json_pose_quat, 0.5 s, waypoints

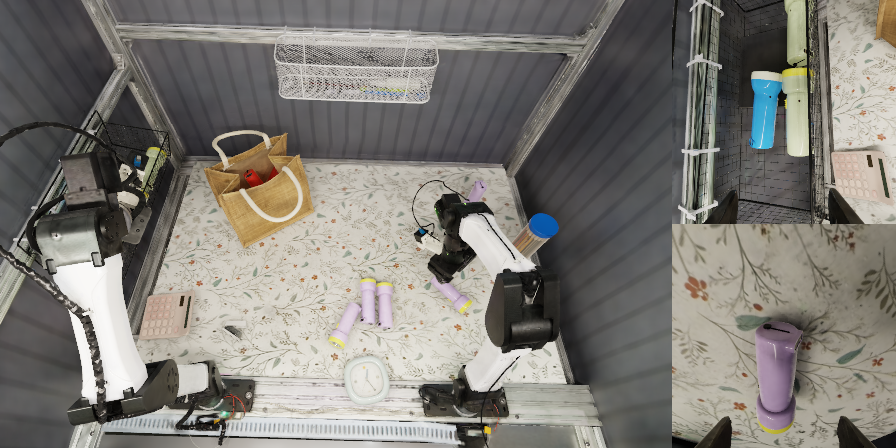R 299 -291 92, -10 -14 -99, 68 -73 3, 61. L 262 424 407, 53 49 -69, -2 -81 -59, 53. Camera -98 6 968, 53 1 -85, 2 -100 0
{"right": {"position": [0.299, -0.291, 0.092], "rotation": [0.046, 0.929, 0.361, -0.072], "gripper": 0.061}, "left": {"position": [0.262, 0.424, 0.407], "rotation": [0.293, -0.914, 0.095, -0.262], "gripper": 0.053}}

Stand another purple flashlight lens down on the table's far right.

{"right": {"position": [0.292, -0.289, 0.020], "rotation": [0.026, 0.935, 0.348, -0.068], "gripper": 0.062}, "left": {"rotation": [0.293, -0.915, 0.095, -0.261]}}
